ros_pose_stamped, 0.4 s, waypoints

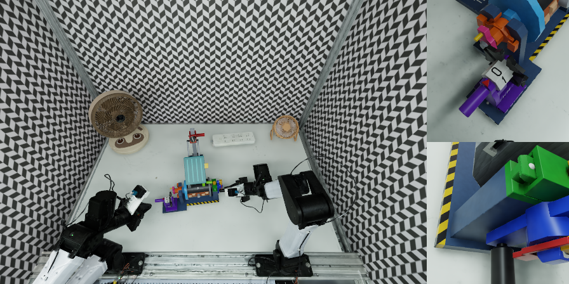R 288 -114 40, 19 85 -50, 86 11 50, 14. L 167 196 146, 57 -52 -64, -67 -74 0, 0. Camera -114 -60 871, 64 1 -77, 1 -100 -1
right_pose: {position: {x: 0.2882, y: -0.1143, z: 0.0402}, orientation: {x: -0.478, y: -0.722, z: -0.466, w: 0.180}}
right_gripper: {position: 0.0139}
left_pose: {position: {x: 0.1671, y: 0.1956, z: 0.1463}, orientation: {x: 0.843, y: -0.328, z: 0.398, w: 0.153}}
left_gripper: {position: 0.0000}

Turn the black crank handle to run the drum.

right_pose: {position: {x: 0.3182, y: -0.1090, z: 0.0452}, orientation: {x: -0.476, y: -0.723, z: -0.466, w: 0.184}}
right_gripper: {position: 0.0010}
left_pose: {position: {x: 0.1669, y: 0.1948, z: 0.1465}, orientation: {x: 0.846, y: -0.325, z: 0.395, w: 0.152}}
